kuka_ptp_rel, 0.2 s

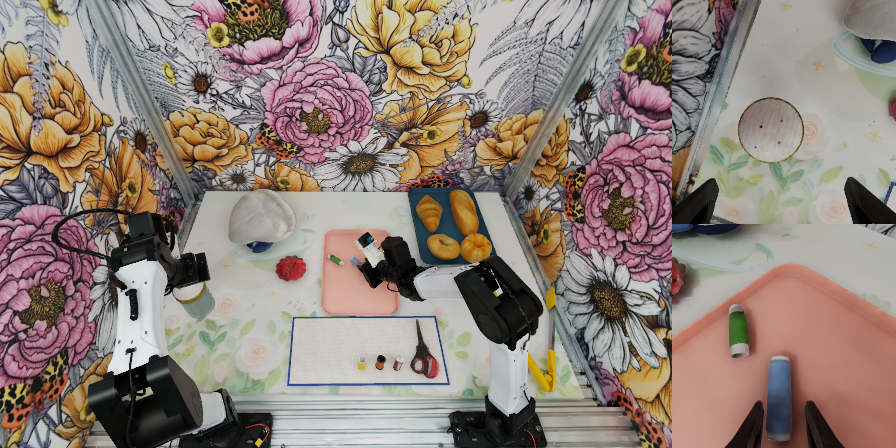R joints 30 117 59 20 -8 -7, 429 -28 33, 61 51 -60, 65 -76 2, 31. L joints 23 78 73 -61 1 2, 285 420 194, 38 13 -92, 34 -94 0, 92. Camera -131 53 886, 65 0 -76, 0 -100 -1

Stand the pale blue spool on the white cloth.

R: PTP_REL {A1 -0.04, A2 -0.03, A3 0.27, A4 -0.34, A5 -0.14, A6 0.06}
R: GRIP(25.2)
L: GRIP(93.0)
